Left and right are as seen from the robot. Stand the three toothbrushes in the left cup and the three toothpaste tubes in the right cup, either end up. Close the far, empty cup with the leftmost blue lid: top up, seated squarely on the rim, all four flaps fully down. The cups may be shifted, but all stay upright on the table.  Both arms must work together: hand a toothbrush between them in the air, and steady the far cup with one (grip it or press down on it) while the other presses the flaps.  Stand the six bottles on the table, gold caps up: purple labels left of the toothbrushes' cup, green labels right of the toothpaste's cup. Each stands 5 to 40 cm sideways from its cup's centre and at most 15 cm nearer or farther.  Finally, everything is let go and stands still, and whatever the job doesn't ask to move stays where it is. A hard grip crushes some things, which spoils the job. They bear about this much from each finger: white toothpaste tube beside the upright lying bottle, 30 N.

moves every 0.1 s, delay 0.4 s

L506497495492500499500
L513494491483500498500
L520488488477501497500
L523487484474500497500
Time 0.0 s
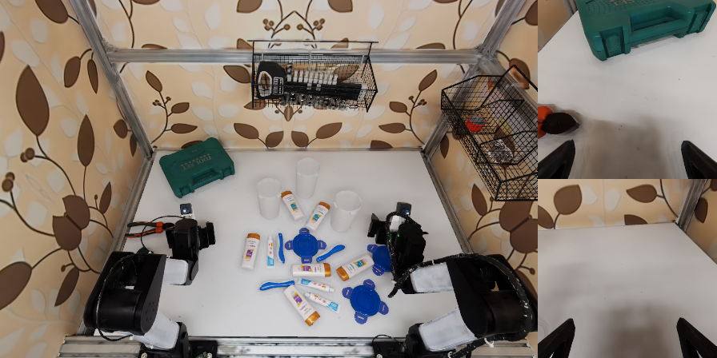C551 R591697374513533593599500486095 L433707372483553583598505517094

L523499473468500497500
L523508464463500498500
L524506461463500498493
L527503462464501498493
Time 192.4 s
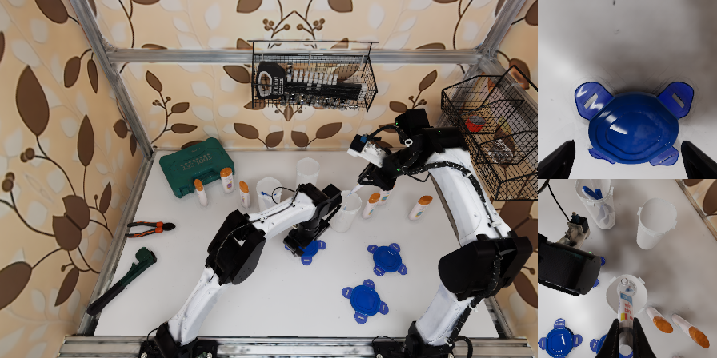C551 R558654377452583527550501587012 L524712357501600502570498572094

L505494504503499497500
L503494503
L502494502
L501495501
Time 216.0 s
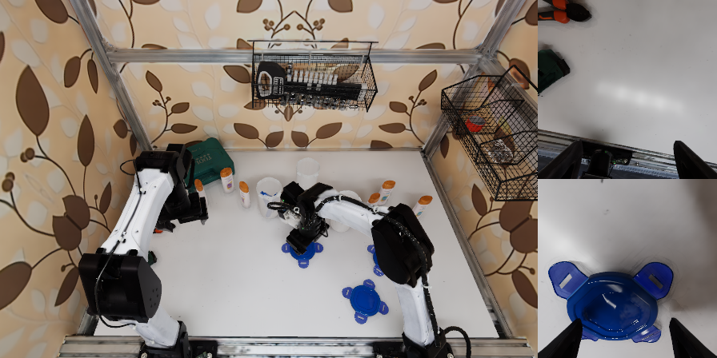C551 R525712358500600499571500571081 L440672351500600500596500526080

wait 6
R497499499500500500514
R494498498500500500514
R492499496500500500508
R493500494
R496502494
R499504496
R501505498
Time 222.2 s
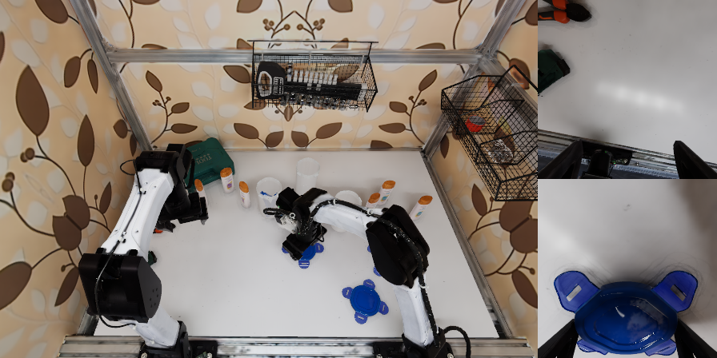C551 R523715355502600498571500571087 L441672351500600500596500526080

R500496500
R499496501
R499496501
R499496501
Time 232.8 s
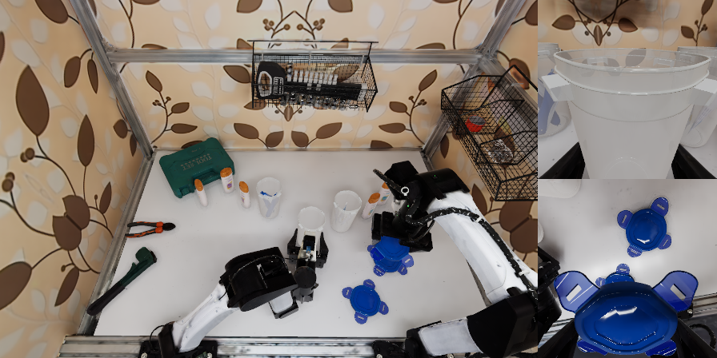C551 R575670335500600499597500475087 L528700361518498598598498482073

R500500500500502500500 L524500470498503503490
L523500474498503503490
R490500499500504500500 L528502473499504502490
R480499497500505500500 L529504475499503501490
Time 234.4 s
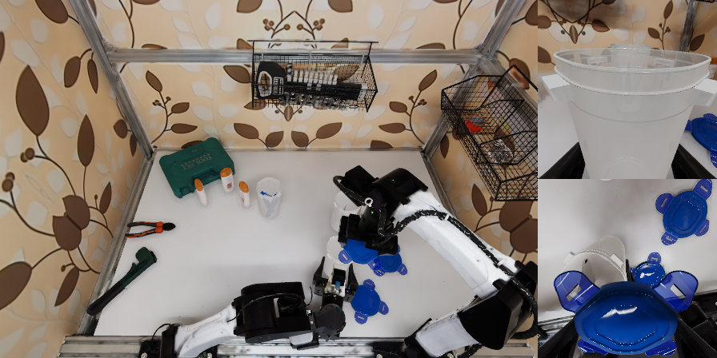C551 R553669333500600500597500474087 L545700338526498597597496474073

R491506503500500499500 L497524498498501511490
R491507504 L497525498497501511490
R493507506 L497525498497501511490
R496506507 L497524498497501511490
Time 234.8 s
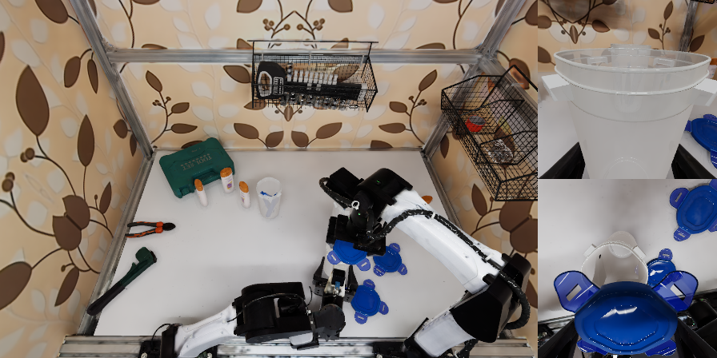C551 R547669332500600500597500474087 L545700338526497597597496474073

R498507508 L497523498498501510490
R500508508 L496523499498501510490
R500509507 L496524499498501510490
R501509505 L497524498497501511490
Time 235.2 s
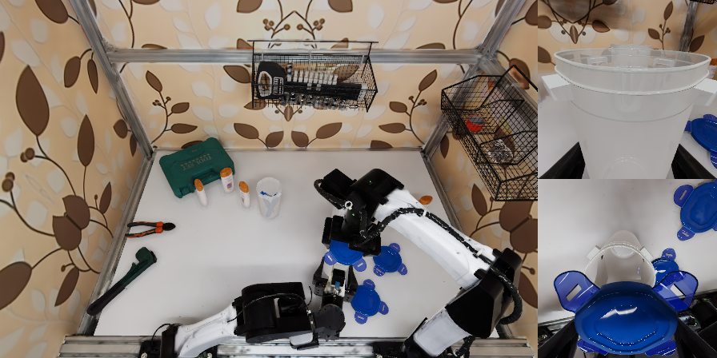C551 R545671333501600499597499474087 L545700338526497597597495474073

R502508503 L497524498497501511490
R502508501 L497524498497501511490
R502507500 L497524499497501511490
R502507500 L497523498497501510490
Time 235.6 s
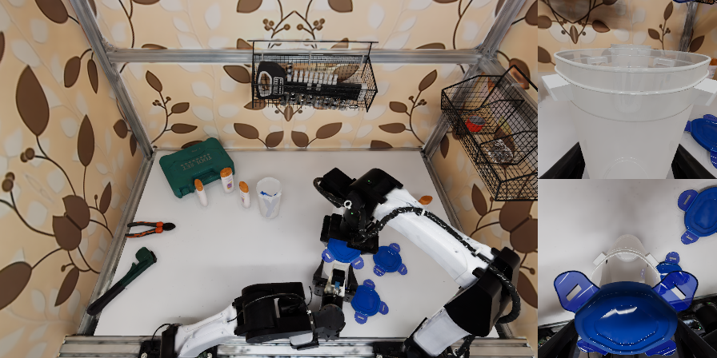C551 R544672335499600500596501474087 L545700338526497597596495474073

R502507500 L497523498497501511490
R502506500 L497523498497501511490
R502504500 L496524499497501511490
R502502501 L496523499497501510490
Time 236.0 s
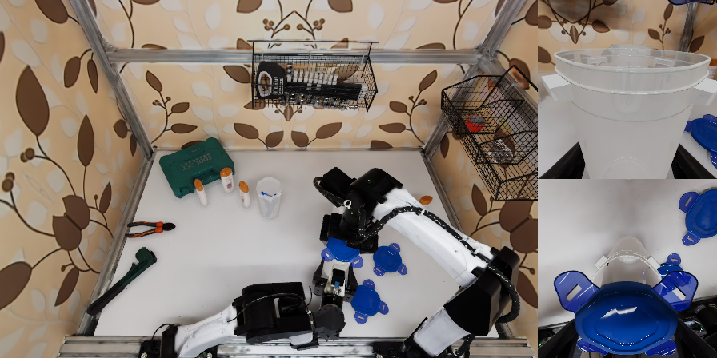C551 R544672335499600501596501474087 L545700338526497597596495474073

L497523499497501511490
L497524498497501511490
L497523498497501510490
L497523498497501510490
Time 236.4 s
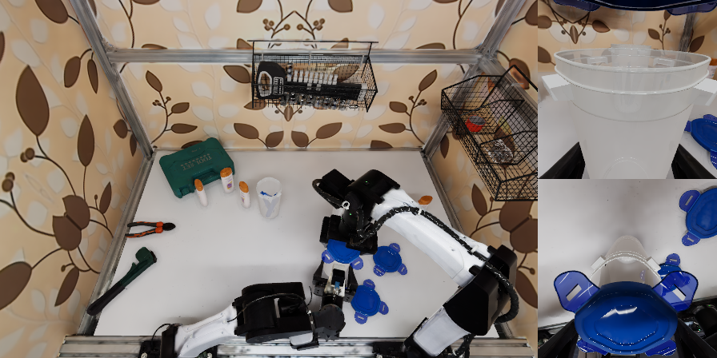C551 R544673335500600499597500475087 L545700338526497597596495474073

L497523498497501511490
R500503501500502500500 L497523498497501511490
R500506503 L497523498497501510490
R500508505500503500500 L497523498497501510490
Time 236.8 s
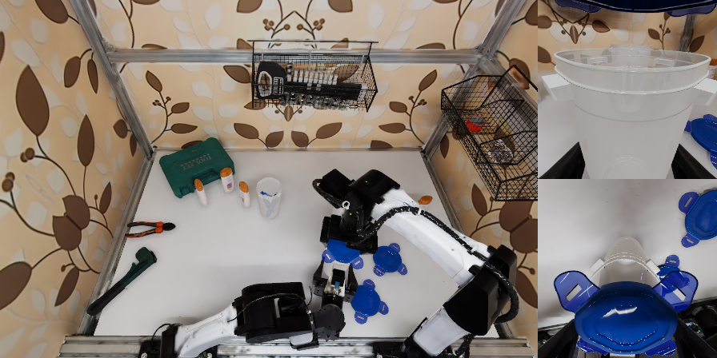C551 R545674335500600500597500475087 L545700338526497597596495474073

R500509506500504501500 L497523499497501511490
R499508506500504501500 L496523499497501511490
R498508506500504500500 L497523499497501510490
R497508506500504500500 L497524498497501511490
R498508505500504500500 L497523498497501511490
R499506503500504501500 L497523498497501510490
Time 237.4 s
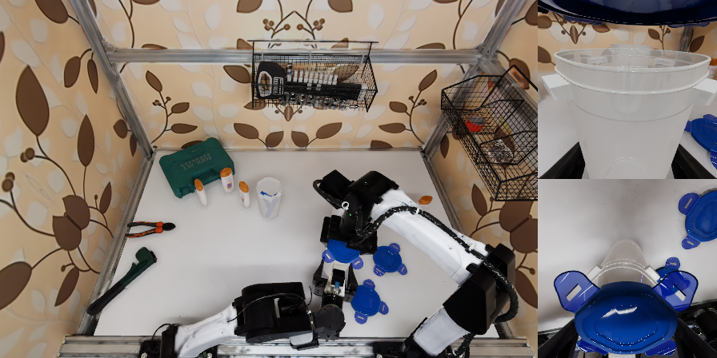C551 R545676336501600500596499474087 L545700338526497597596495474073

R499503502500503501500 L497524498497501511490
L497523498497501510490
L497523499497501511490
L497523499497501511490
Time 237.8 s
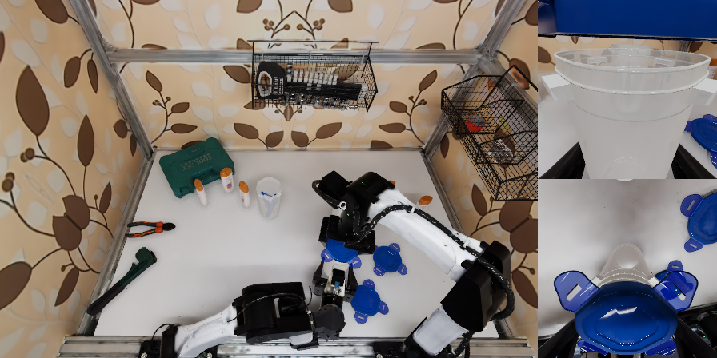C551 R545678338501600499596499472087 L545700338526497597596495474072

L497523499497501510490
L497523498497501510490
L497524498497501511490
R499502500 L497523498497501511490
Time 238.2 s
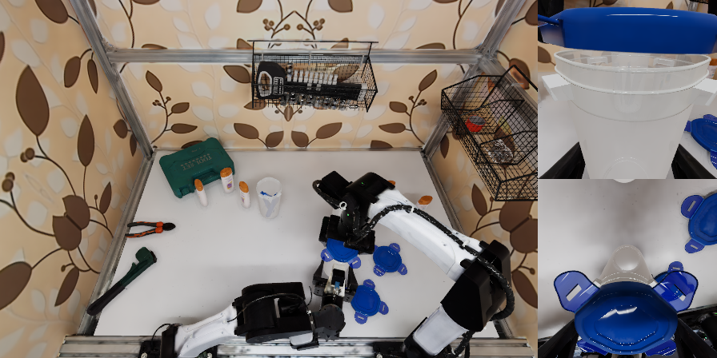C551 R545679338500600500596499472087 L545700338526497597596495474072

R499505500 L497523498497501511490
R500507499 L497523498497501510490
R500509499 L497523498497501511490
R500508499499508499500 L496523499498501510490
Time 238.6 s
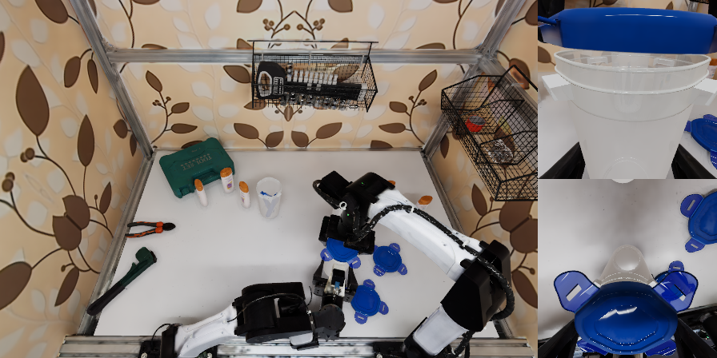C551 R545679338500600500595500470087 L545700338526497597596495474072

R500510498498515499500 L496523499498501510490
R501512497497514498500 L496523499497501510490
R501514496496510497500 L496524498497500510490
R502516496496498497500 L496524498497500510490
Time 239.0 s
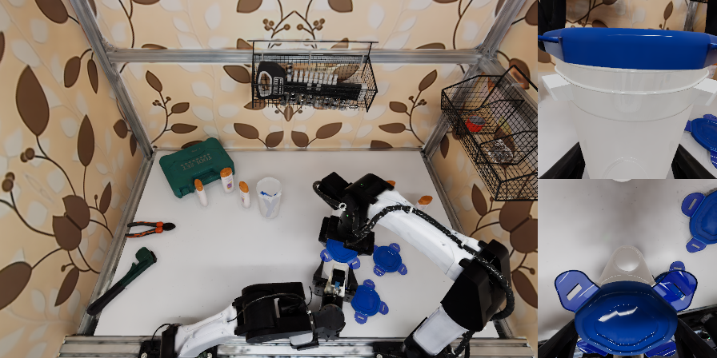C551 R545680338500600500595500469087 L545701338526497597596496474072

R503517495495488497500 L496523498497501510490
R503517495495480497500 L497523499497501510490
R503517495495474497500 L497522498497501510490
R503516495495478497500 L496523498497500510490
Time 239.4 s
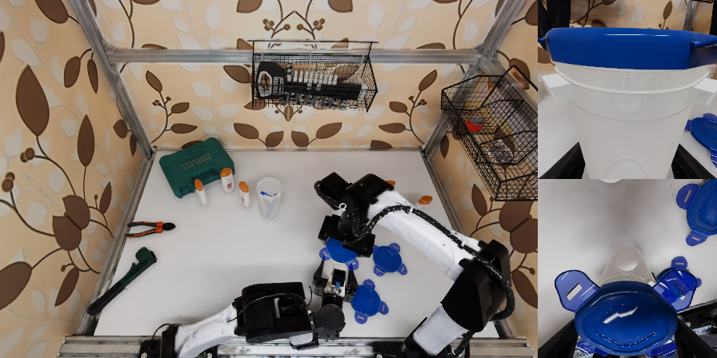C551 R545680338500600500591500460087 L545701338526497597596496474072

R503513496495485497500 L496523498497500509490
R502512495495497497500 L496522499497500509490
R502512496496508496500 L496522499497500509490
R502512496496516496500 L496522499497501509490
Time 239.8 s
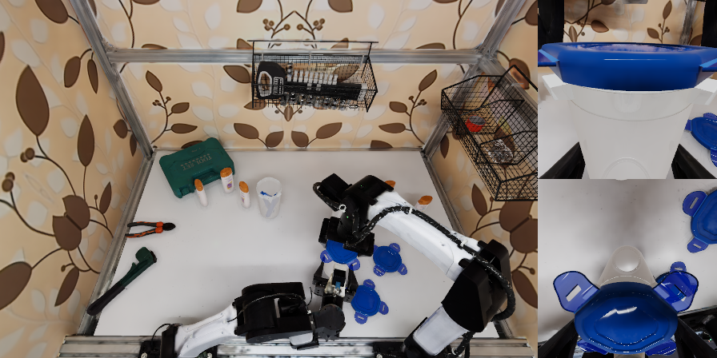C551 R545681338500600499596500471087 L545701338526497596596497474072

R502512496496522496500 L496522499497501509490
R502512496496518496500 L496522499497500509490
R502512496496512496500 L496522498497500509490
R502512496496502496500 L496522498497500509490
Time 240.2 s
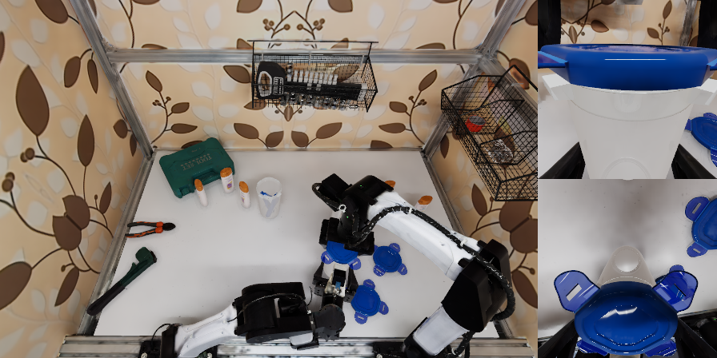C551 R545682338500600499596499474087 L545701338526497596596497474072

R503512496496493497500 L496522499497500509490
R503512497495486497500 L496522499497500509490
R503512496495478497500 L496522500497500509490
R503512496495483497500 L496522499497500509490
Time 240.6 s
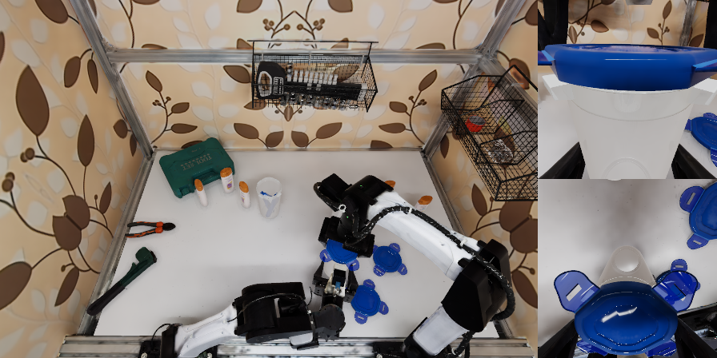C551 R545682338500600499593499464087 L545701338526497596596497474072

R502512496496490497500 L496522499497500509490
R502512496496500496500 L496522499497501509490
R502512496496505496500 L496522499497500509490
R502512496496504496500 L496522499497500509490
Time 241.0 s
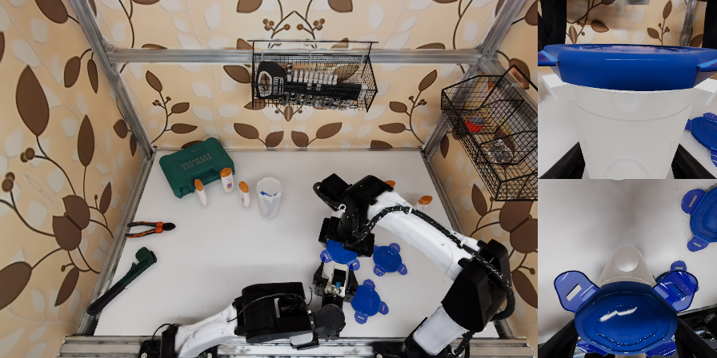C551 R545682338500600499595499470087 L545701338526497596596497474072

R503512496496504496500 L496522499497500509490
R503512496496502496500 L496522499497500509490
R503512496496502496500 L496522499497500509490
R503512496496501496500 L496522499497500509490
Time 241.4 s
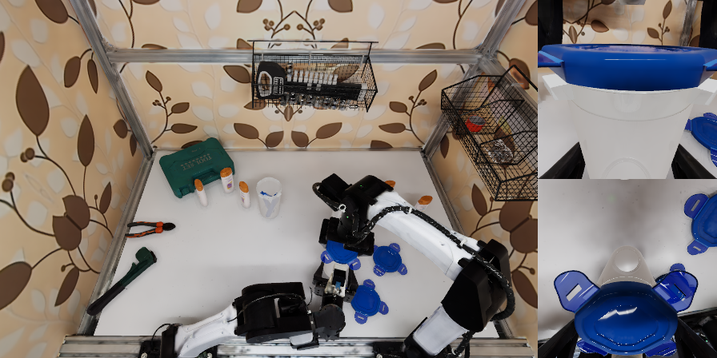C551 R545682338500600499596499472087 L545701338526497597596497474072

R503512496496501496500 L496522500497500509490
R503512496496500496500 L496522500497500509490
R503512496496500496500 L496522499497500509490
R502506498498500498514 L495524499497501511490
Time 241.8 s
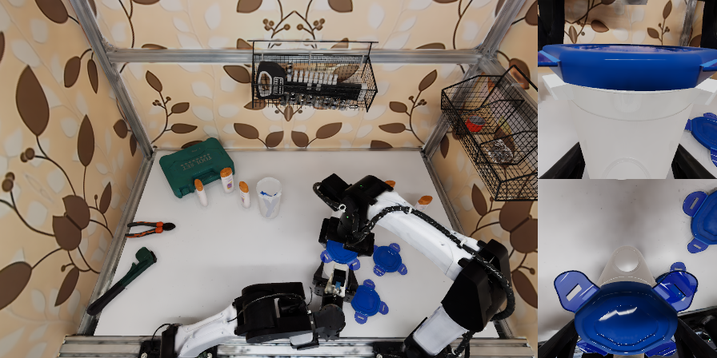C551 R545682338500600499595499470087 L545701338526497597596497474072

R500500500501500500508 L494525499497500512490
R500497500501500500506 L493526499497500512490
R499492501 L494526498497500513490
R500487501 L494526498497501513490
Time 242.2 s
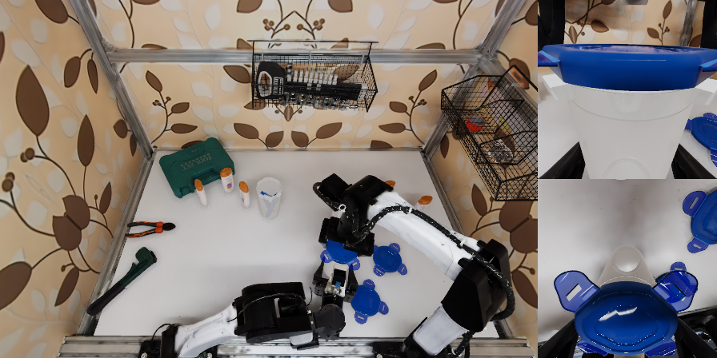C551 R545682338500600499595499469087 L545701338526497597596497474072

R500483501 L494526498497501513490
R500481500 L494526499497500513490
R501483499 L494526499497500513490
R502487498 L494526499497500513490
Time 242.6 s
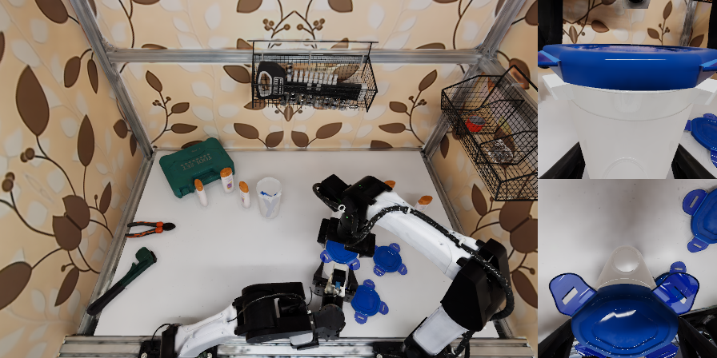C551 R545682338501600499595499469093 L545701338526497597596496474072

R502491498499521500500 L494526499497500513490
R501494498499543500500 L494526499497500513490
R501495498499561500500 L494526499497500513490
R500495499499570500500 L494526499497500513490
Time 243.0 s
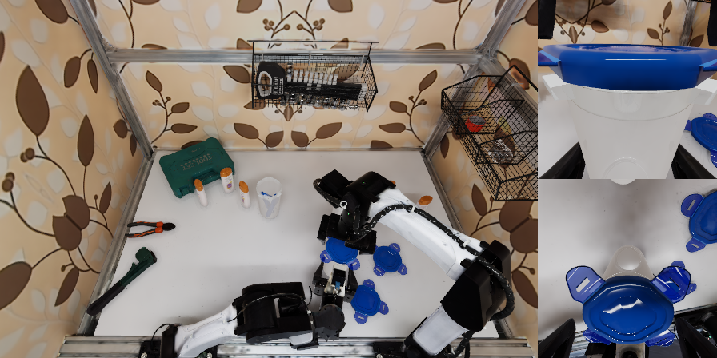C551 R545678339500600500595500469093 L545701338526497596596496474072

R501497498501553501500 L494526499497500513490
R502499497503533502500 L494526499497500513490
R503502495504517503500 L494526499497500513490
R504501495505508503500 L494526499497500513490
